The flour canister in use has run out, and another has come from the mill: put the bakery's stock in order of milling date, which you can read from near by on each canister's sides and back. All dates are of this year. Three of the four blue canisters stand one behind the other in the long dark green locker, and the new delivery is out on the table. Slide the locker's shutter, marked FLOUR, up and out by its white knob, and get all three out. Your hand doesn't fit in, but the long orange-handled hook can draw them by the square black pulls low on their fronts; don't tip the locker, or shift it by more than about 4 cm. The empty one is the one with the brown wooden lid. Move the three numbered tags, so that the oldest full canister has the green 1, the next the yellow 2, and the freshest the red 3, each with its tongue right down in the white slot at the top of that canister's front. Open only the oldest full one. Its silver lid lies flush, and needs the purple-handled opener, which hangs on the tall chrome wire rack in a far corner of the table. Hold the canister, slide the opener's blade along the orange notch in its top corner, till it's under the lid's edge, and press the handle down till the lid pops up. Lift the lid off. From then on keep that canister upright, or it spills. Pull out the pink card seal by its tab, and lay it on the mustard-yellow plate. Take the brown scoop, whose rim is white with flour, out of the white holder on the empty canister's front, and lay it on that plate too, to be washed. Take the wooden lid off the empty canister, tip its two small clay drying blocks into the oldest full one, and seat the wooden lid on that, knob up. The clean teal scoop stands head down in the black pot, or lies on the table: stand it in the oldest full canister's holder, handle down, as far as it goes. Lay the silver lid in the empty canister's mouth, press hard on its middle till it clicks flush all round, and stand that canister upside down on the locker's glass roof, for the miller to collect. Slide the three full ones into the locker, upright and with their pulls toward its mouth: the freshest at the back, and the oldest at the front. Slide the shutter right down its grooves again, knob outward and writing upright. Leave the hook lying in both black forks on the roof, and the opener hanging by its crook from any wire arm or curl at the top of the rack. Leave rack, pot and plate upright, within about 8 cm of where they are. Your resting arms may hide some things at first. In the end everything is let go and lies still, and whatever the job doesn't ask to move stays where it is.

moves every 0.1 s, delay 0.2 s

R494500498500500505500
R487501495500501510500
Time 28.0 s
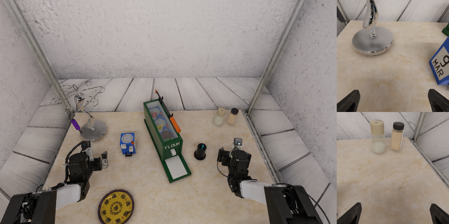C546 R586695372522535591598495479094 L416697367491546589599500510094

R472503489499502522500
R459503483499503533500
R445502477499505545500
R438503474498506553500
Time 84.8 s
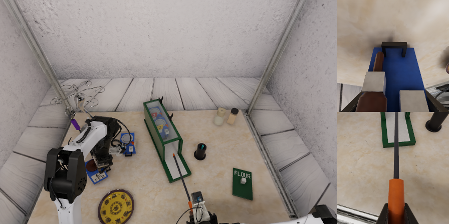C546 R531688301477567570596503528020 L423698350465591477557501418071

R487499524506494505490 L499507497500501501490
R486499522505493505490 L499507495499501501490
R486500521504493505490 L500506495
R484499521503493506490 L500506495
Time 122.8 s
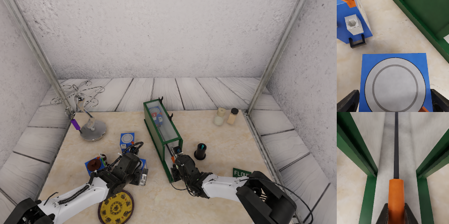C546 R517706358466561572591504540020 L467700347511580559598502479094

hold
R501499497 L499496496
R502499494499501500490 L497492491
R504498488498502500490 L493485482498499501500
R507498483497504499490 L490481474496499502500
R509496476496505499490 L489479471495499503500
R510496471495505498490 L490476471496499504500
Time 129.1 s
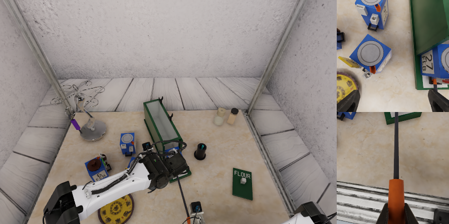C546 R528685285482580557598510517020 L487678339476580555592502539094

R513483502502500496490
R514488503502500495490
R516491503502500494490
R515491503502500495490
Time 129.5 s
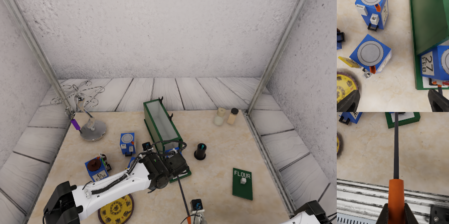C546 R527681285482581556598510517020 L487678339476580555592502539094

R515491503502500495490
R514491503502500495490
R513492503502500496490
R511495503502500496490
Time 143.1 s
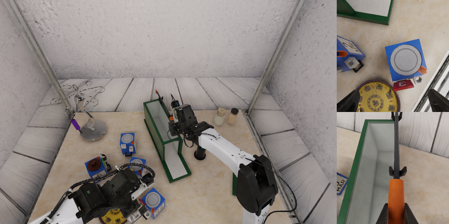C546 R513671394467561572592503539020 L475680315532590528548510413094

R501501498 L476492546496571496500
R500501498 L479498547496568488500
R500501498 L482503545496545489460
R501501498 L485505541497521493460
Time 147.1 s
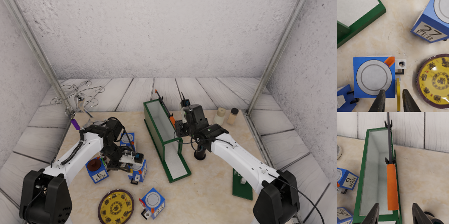C546 R523660379470558576595520523045 L462687343540592497479506402023

R541505467501547544500 L498507494
R541513466503545544500 L498507494
R541526466505544546460 L498507494
R540532467507543547460 L498507493
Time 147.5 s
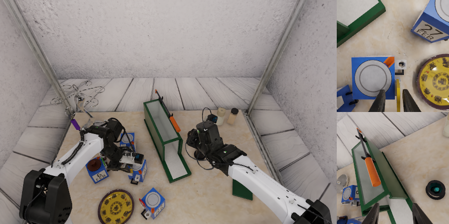C546 R536663364483552584580557481045 L462688343540592497479506402023

R539539470510541548474 L498506494
R538543472513540548500 L499504497
R536544474512536544500
R532541476511533539500
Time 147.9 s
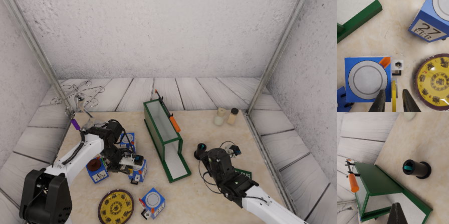C546 R548679351496546589536583458000 L462689341540592495478504402023

R525529483510527531500
R520523487509522524500
R514519490504512511500
R510519490499504499500
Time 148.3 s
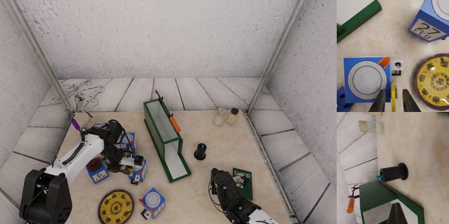C546 R556693343506543590496590457000 L462689341540592495478504402023

R506512494498501495500
R504507498498501495500
R503506499498501495500
R503506499498501495500
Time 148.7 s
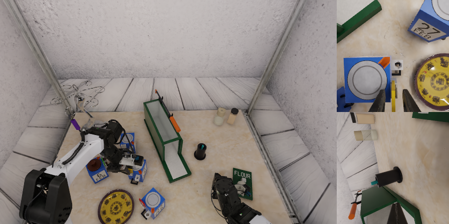C546 R558696341507543590491590457000 L462689341539592495478504402023

R503505499499501495500
R504505499499501495500
R503504499499501496500
R503504499499500496500
R502502499
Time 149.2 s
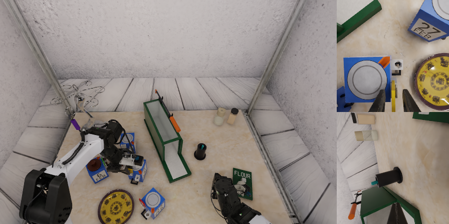C546 R558697341509543590492590458000 L462689341539592495478504402023

hold
hold
hold
hold
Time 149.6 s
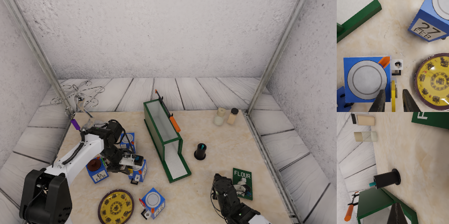C546 R558697341510543590495590457000 L462689341539592495478504402023

L500500499500500500477
L500500500500500500477
L500500500500500500493
hold
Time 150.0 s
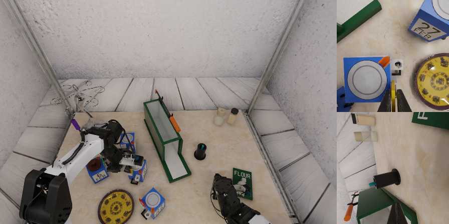C546 R558697341510543590495590457000 L462689341539592495478504402003

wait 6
L500497498
L500494498
L498486493498500501498
L497479489496500501498
L499472495498500500498
L501468501501500499498
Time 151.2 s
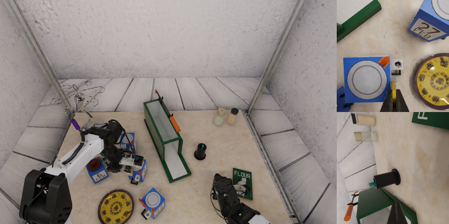C546 R558697341510543590495590457000 L462688341539592494478503402003

L501475501
L501484500
L500491498
L500492499
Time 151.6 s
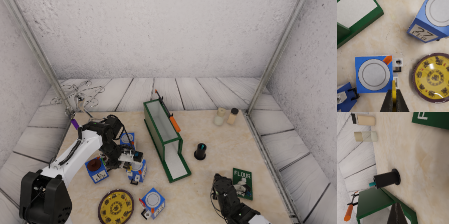C546 R558697341510543590495590457000 L462682342539592495478504402003

L501492500
L501492500
L501492501
L501494501
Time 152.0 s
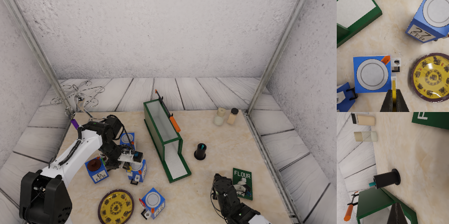C546 R558697341510543590495590457000 L461682341539592494478503402003

L501495500
L501497500
L501497500
L501497500
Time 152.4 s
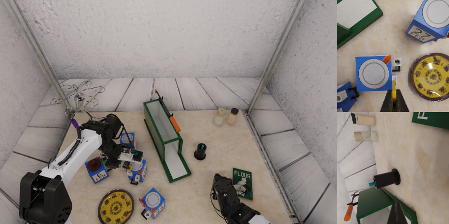C546 R558697341509543590495590457000 L462681341539592495478503402003

L501498500
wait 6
L498495501499499501498
L497489503498498501498
L490488524498493501498
L482494544497487501498
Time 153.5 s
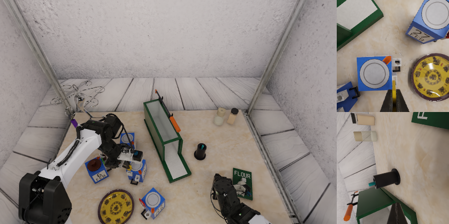C546 R558697341509543590495590457000 L462678342540592496478505403003

L474505565494480501498
L470512574491476502498
L473514565490477502498
L477513552489480502498
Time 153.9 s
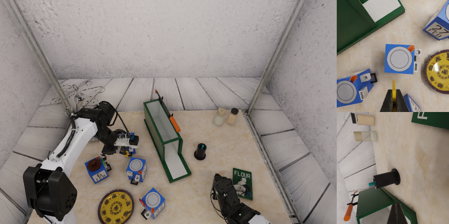C546 R558697341509543590495590457000 L455674361541591505493508401003

L485518533492486501498
L491523525497492501498
L495527510496496501498
L497528506496498501498
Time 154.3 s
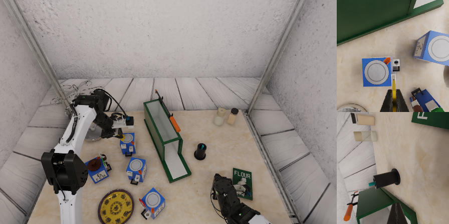C546 R558697341509543590495590457000 L449674376540591510508507401003

L497526503495498501498
L497522503496498501498
L497517504497498501498
L497516504497498501498
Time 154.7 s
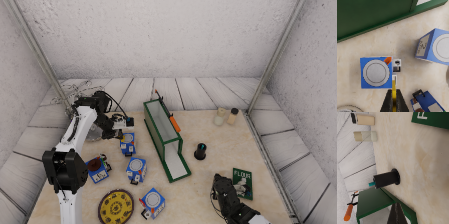C546 R558697341509543590495590457000 L449677377540591509508506401003

L497515503497498501498
L497515502496498501498
L497515502496498501498
L497512502497498501498
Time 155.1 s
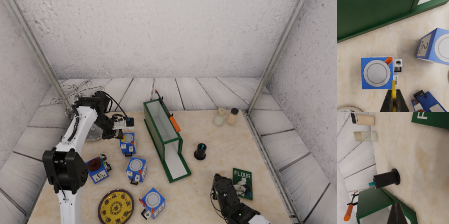C546 R558697341509543590495590457000 L449678377540591509508507401003

L498509501498498501498
L499504500
hold
hold
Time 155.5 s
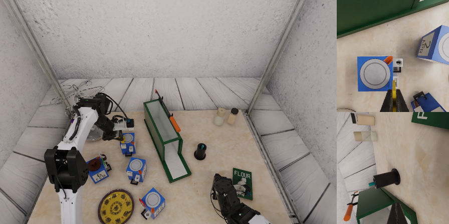C546 R558697341509543590495590457000 L448682378540591507510503401003

hold
hold
L499500497499501501498
L498501495
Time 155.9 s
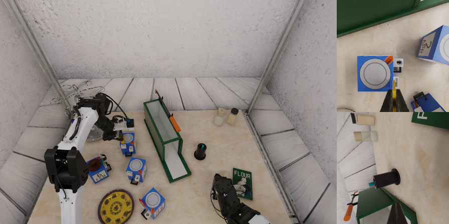C546 R558697341509543590495590457000 L448682378539592508511504401003

L499503495498500501498
L499505495497500500498
L499503497
L499504498498501500498
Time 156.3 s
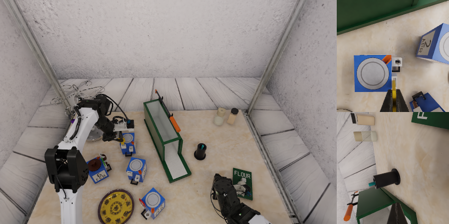C546 R558697340509543590495590457000 L448683377539592506511502401003

L499504499
L499504500
L499504502
L499502503
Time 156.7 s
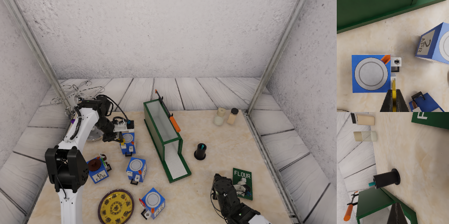C546 R558697340509544590495590457000 L448684377539592505511501401003

L499503503
L499504503
L499505501499500500498
L499505500
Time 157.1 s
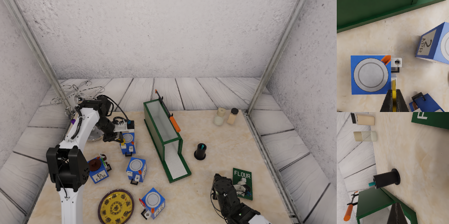C546 R558697340509544590495590457000 L448685377539592504511500401003

L499505500
L499505500
L499504500
L499503500
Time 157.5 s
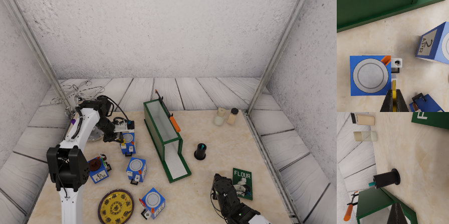C546 R558697340509544590495590457000 L448685377539592504511500401003

L499503500
L499503500
L499502500
L499502500
L499502500
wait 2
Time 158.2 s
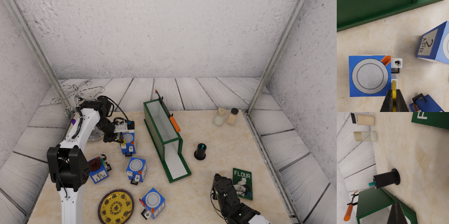C546 R558697340509544590495590457000 L448686377539592504511499401003

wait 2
L499503502502501500498
L500506504505501500498
L500507506507502500498
L501503508510502500498
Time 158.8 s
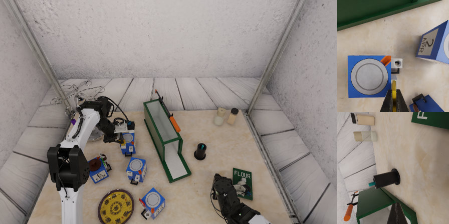C546 R558697340509544590495590457000 L448689377539592503511498401003

L501500504508502501498
L500501501504501501498
L500501500
L500501499
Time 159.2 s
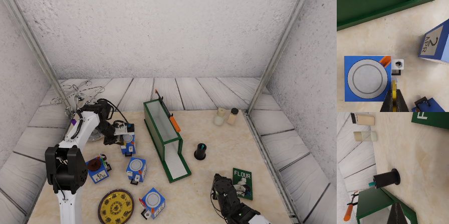C546 R558697340509544590495590457000 L448689377540591506510503401003

L500501499501501502524
L500501500501501502524
L501498500501501501517
L502494500
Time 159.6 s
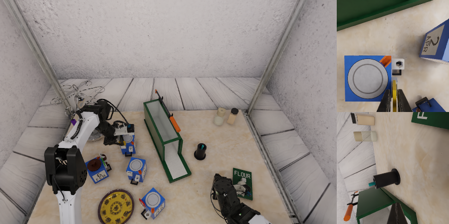C546 R558697340509544590495590457000 L447690377539592507510503401026

L503484496499501500500
L503475492497501500500
L505466485497504501500
L507463476497506502500
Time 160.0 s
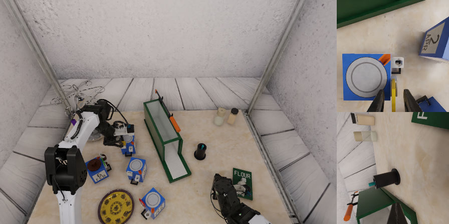C546 R558697340509544590495590457000 L447688377538592506510502401026

L516473458501515507500
L524479445506523512500
L534479428510531515500
L539479423511534516500
